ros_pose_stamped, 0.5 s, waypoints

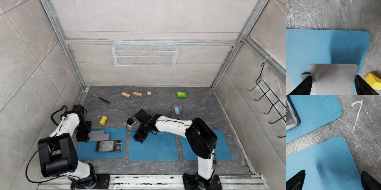R 267 47 43, 14 37 -92, 92 -38 -2, 92. L 239 370 68, 2 0 -100, 100 9 2, 69. Camera -133 31 891, 66 -1 -75, 1 -100 1
right_pose: {position: {x: 0.2673, y: 0.0473, z: 0.0430}, orientation: {x: -0.815, y: -0.543, z: -0.165, w: 0.119}}
right_gripper: {position: 0.0921}
left_pose: {position: {x: 0.2388, y: 0.3699, z: 0.0677}, orientation: {x: 0.673, y: 0.739, z: 0.008, w: 0.009}}
left_gripper: {position: 0.0690}

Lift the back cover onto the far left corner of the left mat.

right_pose: {position: {x: 0.3229, y: -0.0106, z: 0.0736}, orientation: {x: -0.885, y: -0.421, z: -0.178, w: 0.088}}
right_gripper: {position: 0.0926}
left_pose: {position: {x: 0.2595, y: 0.3932, z: 0.0634}, orientation: {x: 0.681, y: 0.733, z: -0.001, w: 0.005}}
left_gripper: {position: 0.0560}
